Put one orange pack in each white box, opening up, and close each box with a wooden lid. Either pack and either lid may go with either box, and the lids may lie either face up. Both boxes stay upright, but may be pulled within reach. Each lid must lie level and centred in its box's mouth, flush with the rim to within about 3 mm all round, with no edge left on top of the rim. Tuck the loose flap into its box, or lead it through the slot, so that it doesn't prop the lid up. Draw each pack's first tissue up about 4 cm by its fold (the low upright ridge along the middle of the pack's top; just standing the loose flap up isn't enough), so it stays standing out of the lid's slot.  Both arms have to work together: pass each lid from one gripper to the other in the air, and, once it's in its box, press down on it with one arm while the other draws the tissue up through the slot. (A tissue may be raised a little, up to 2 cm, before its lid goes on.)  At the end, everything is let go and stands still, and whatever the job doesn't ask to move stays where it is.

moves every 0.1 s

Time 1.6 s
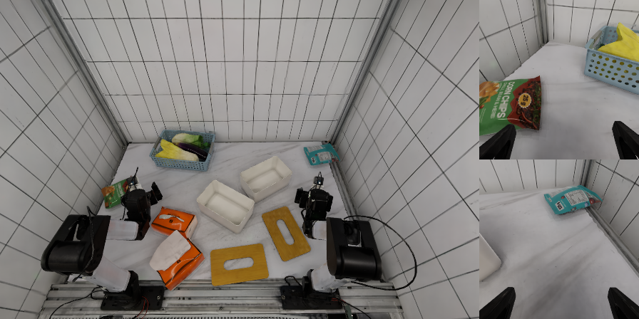C549 R585697381528542586595499469094 L398697383460531586591505540094

L501496499497503503500
L503492498493506505500
L506483496487511510500
L508475497484515514500
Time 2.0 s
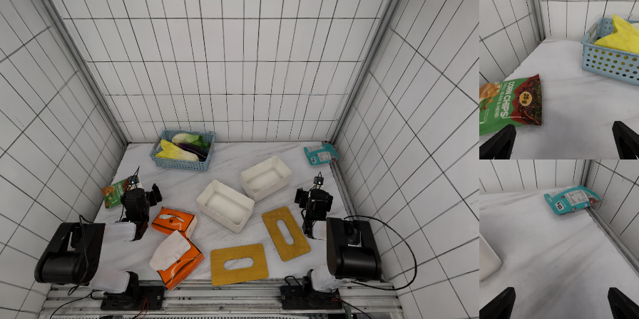C549 R585697381528542586595499469094 L399695382464535586593513534094

L509473497480519517500
L511480493475521519500
L516489486470526522500
L520494480467529523500
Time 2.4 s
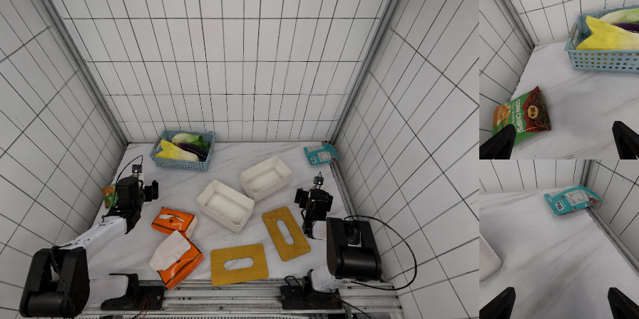C549 R585697381528542586595499469094 L402685381473545585593534511094

L526498473466535524500
L530500469465539525500
L535503464465543525500
L538504461465545524500
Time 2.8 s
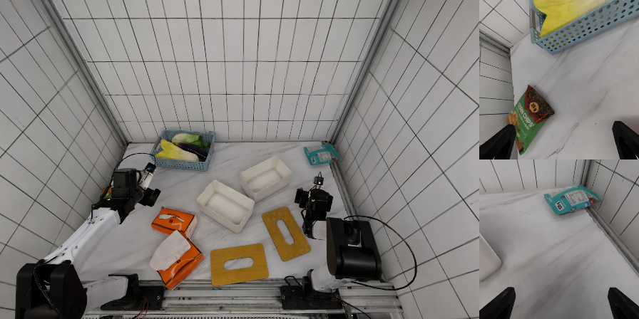C549 R585697381528542586595499469094 L409682375488565575578553467094

L540506458465547523500
L540508456465547522500
L538513455464547522500
L536514454465547521500
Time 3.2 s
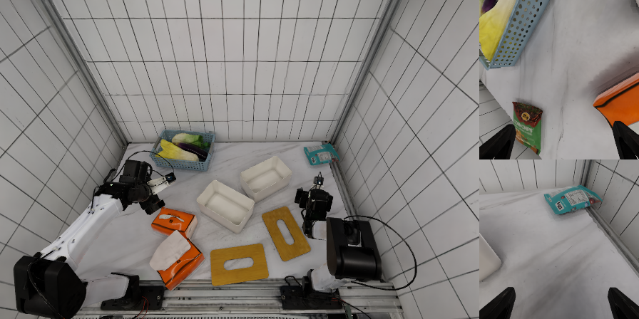C549 R585697381528542586595499469094 L422682365501584554540549422094

L532515455465547520500
L529515455466547518500
L524521459468547515500
L520526462469546511500
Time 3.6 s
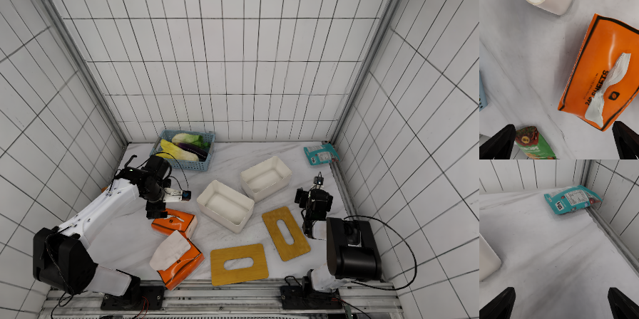C549 R585697381528542586595499469094 L432688356502597524491524403094

L513523470474537507500
L509516477480528504500
L506505485488518501500
L504498488492510499500
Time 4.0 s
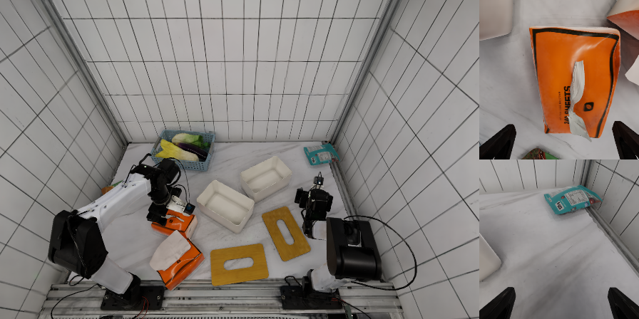C549 R585697381528542586595499470094 L434694352501600507465507407094

L503496491494506499500
L503497492495503499500
L503498493495502499500
L503498493495501499500
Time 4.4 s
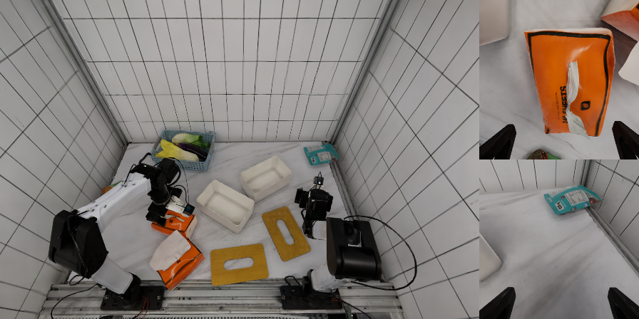C549 R585697381528542586595499470094 L434694351501600506462506408094

L502498493496501499500
L501499495
L501500496
hold
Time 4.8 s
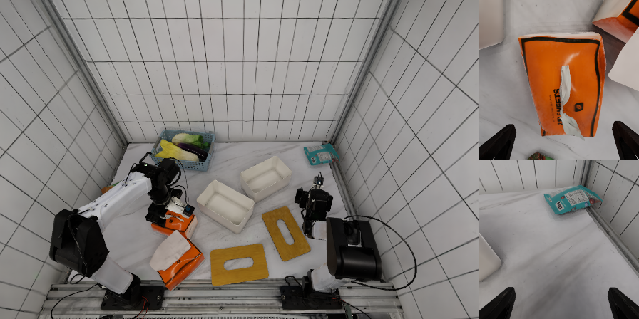C549 R585697381528542586595499470094 L435693349502600502461503408094

hold
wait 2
L500502500501498500500
L500505499501497500500
L500506498501496500500
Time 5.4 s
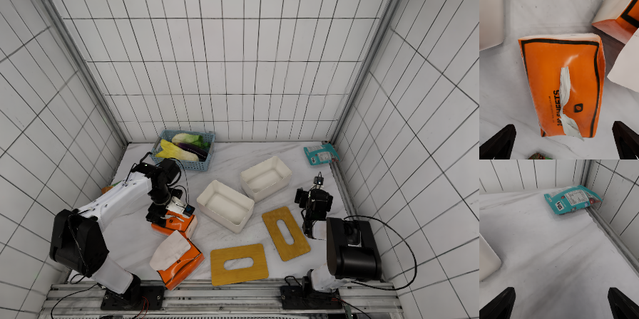C549 R585697381528542586595499470094 L435693349502600502462503408094

L500509497501495500500
L499511496500495500500
L499510496501495500500
L500510497501495500500
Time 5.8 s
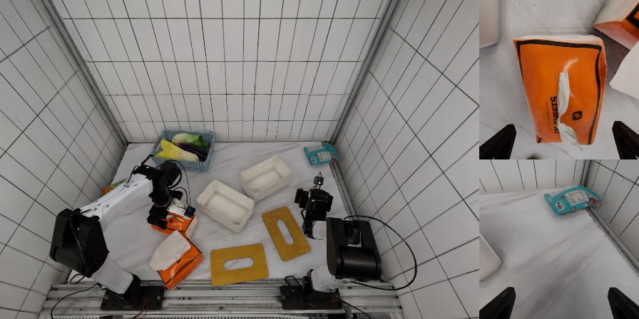C549 R585697381528542586595499470094 L435696348502600502465502406094

L500510498501495500500
L500509498502496500500
L500510499502497500500
L499511498
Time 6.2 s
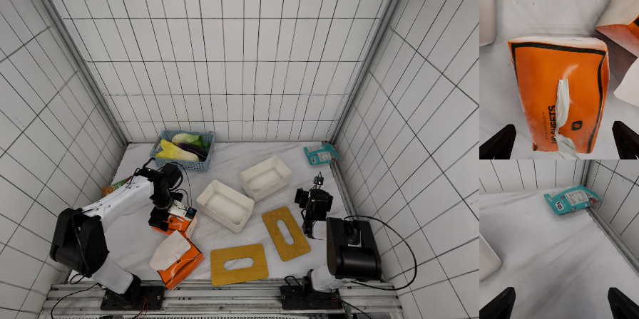C549 R585697381528542586595499470094 L435699348502600502467502406094

L499510500
L499510500
L499510500
L499511500
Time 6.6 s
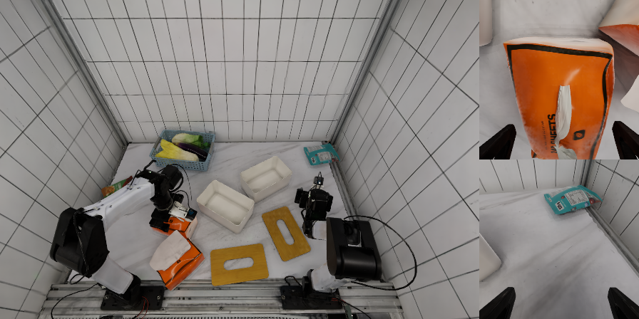C549 R585697381528542586595499470094 L435701348502600502467503406094

L499512499
L499512499
L498512499
L498513499
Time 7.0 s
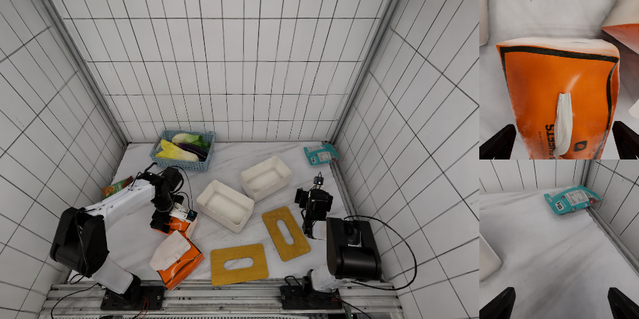C549 R585697381528542586595499470094 L435703348502600503467504406094

L498514500
L498512499
L498509500
L498507499
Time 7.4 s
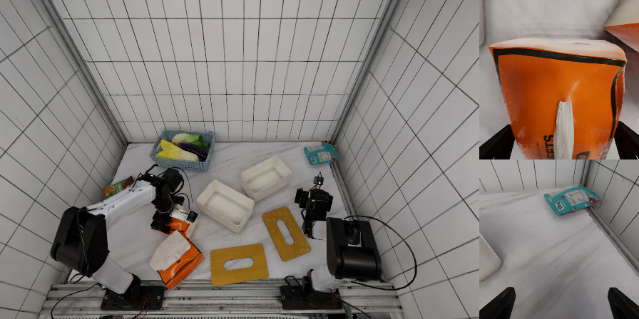C549 R585697381528542586595499470094 L436705348502600503467504406094

L498507499
L498507499
L498507499
L499505500
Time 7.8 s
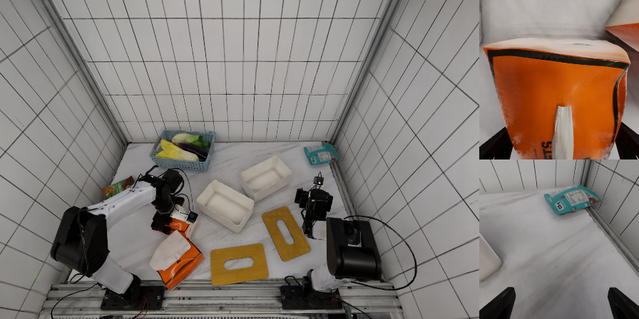C549 R585697381528542586595499470094 L435706348502600503468504405094

L499503500
L498501500
hold
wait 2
L499500500500500501495
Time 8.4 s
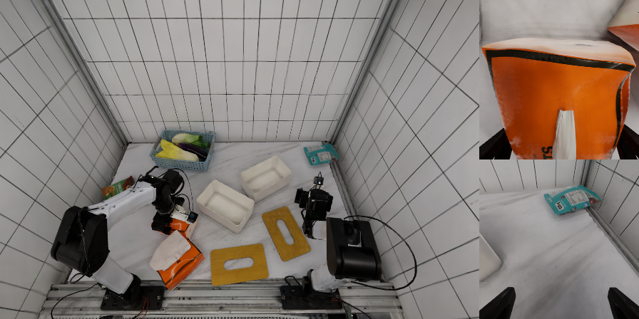C549 R585697381528542586595499470094 L435706348502600503468504405093

L499500500500500501495
L499500500500500501492
L499500500500500500492
L499500500500500500492
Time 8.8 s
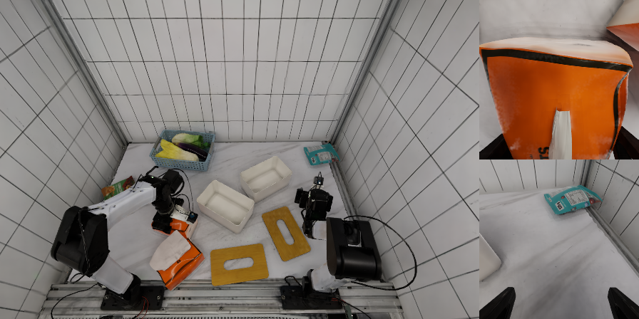C549 R585697381528542586595499470094 L435706348502600503468504405084

L500500500500500500492
L500500500500500500492
L500500500500500500492
L499500500500500500492
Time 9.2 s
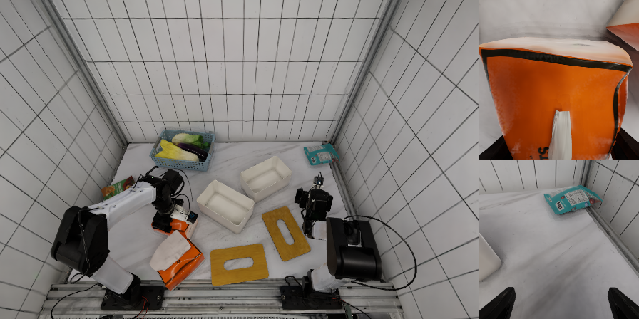C549 R585697381528542586595499470094 L435706348502600503468504405080

L500500500500500500495
L500500500500500500506
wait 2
L498493503
L495487506
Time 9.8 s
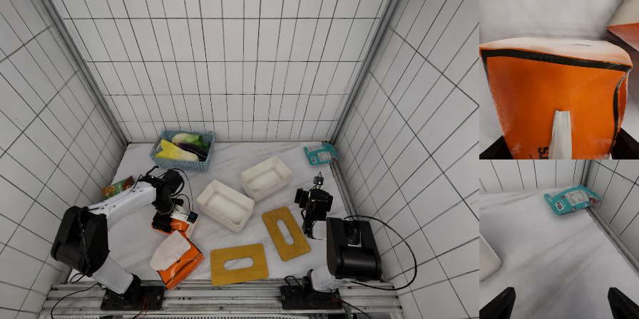C549 R585697381528542586595499470094 L435706348502600503469503405080

L495471519500502500500
L495456532500504500500
L496446542501505499500
L496445539500507500500
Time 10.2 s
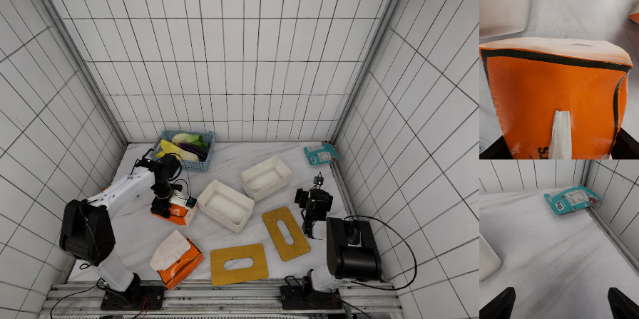C549 R585697381528542586595499470094 L435694360502600506467507406080

L495451529497507501500
L495455523495508501500
L497461518498507500500
L498464516502507499500
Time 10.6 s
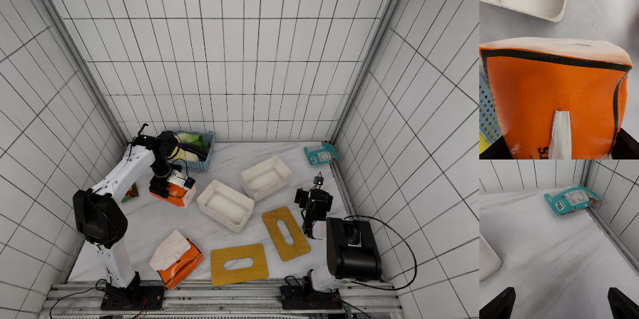C549 R585697381528542586595499470094 L435681373503600508462509408080

R495501495496498500500 L502468512504506499500
R490503490492496501500 L506470514506506498500
R482504481486492502500 L509476515507505498500
R476505476482489502500 L511480514507505498500
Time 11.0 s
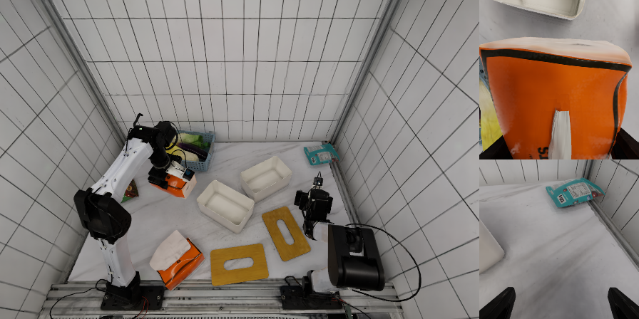C549 R582697378525548584596498472094 L436673378504599514459515410080

R470509471477486503500 L517482516507505497500
R467513468473485503500 L524481519509505497500
R465513465470485502495 L545484521509507496500
R463514461468484502495 L561488520508507495500
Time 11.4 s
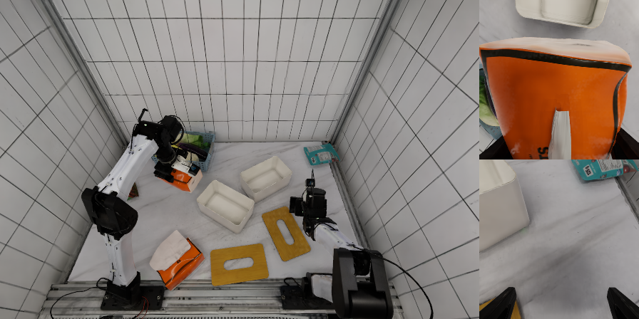C549 R572699371512566574599496487091 L444670384507598521454522414080

R461515454465483501492 L574496508505507495500
R460516449462483500492 L577503494502507495500
R456516441459481499492 L571509474498505496500
R454516435455481497492 L565509464497504497500
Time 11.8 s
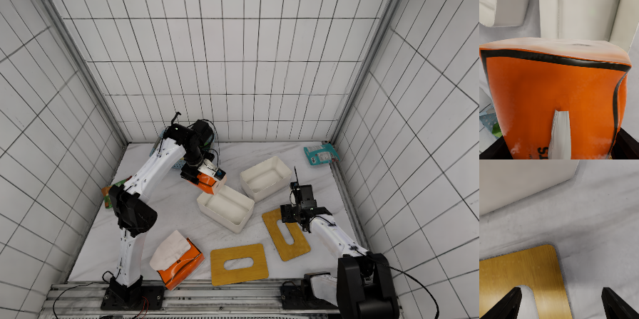C549 R558703360500587550600495508080 L469673380512597519445523419080

R456517432454482495492 L558510459495503498500
R459517431453484493492 L552512459494502500500
R472511442462489494492 L539509469496500499500
R483505454471494495492 L527508478497499499500
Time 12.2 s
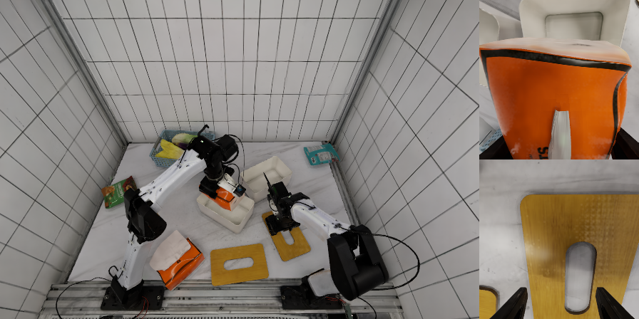C549 R542710345499599512595498530068 L485678367511599513440517422080

R495499469482498497492 L513502490
R500496480489500498494 L506499498500497498500
R501496488493501499500 L503497502501498497500
R500496492495501499500 L503496502501499497500
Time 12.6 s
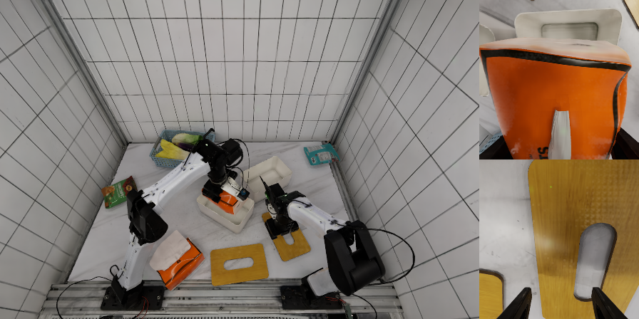C549 R542711341500600503595499531061 L487679364510599512441516421080

R499496494496501499500 L503496502
R499496495497500499500 L503495502501499497500
R499496496 L503495502
R501498496 L503495501
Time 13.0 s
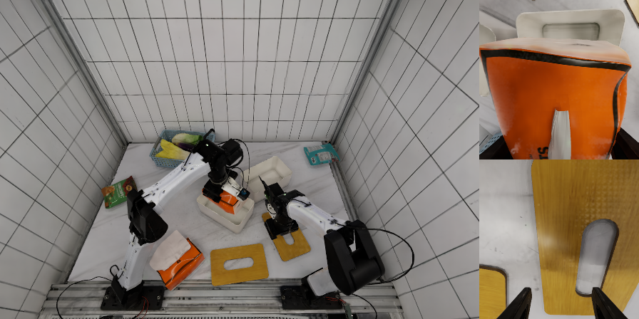C549 R542710340501600501595499531061 L487679365511599513441516421080

R501499497 L502495501
L502495500
L502495500
L501495500
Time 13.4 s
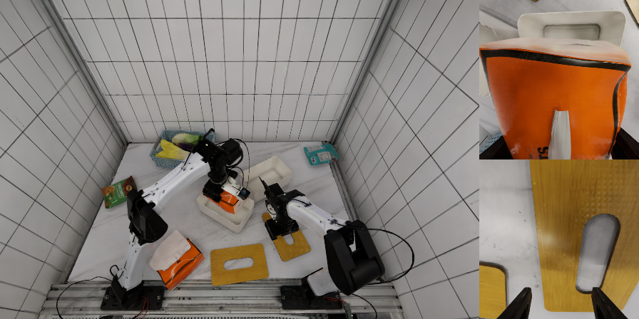C549 R542710339501600500595499531061 L488679365512599512442517421080

L501496500
L500497500
L500497500
L500497500
L500498500
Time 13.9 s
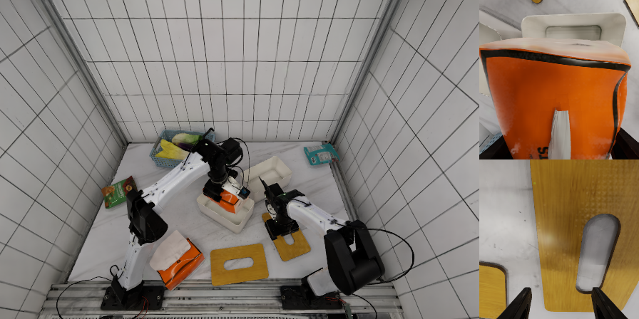C549 R542710339501600500595499531061 L488678365512598513442518421080

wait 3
L500504500499500501500
L500509500498499502500
L500520500495499504500
L500530500493499507500
L500543500491499509500
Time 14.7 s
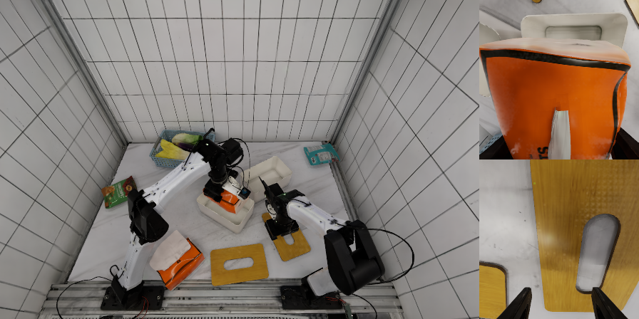C549 R542710339501600500595499531061 L488680365511599511442516420080

L499553500489499510500
L498556498490499509500
L497557497492500508500
L497553498494500506500
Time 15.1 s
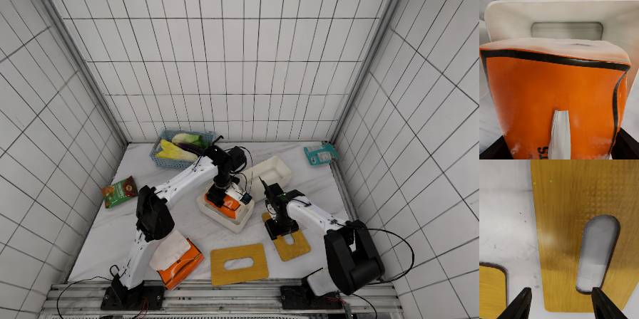C549 R542710339501600500595499531061 L488692365505600505442507419080

L499549500496500504500
L500541501498500503500
L500537501498500502500
L499528500498500502500
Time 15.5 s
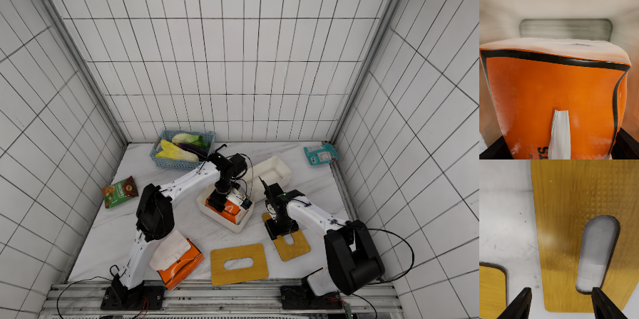C549 R542710339501600500595499531061 L488701365504600504442506419080

L499521499498500502500
L498516498497500503514
L496515497497500503509
L496515496496500504500
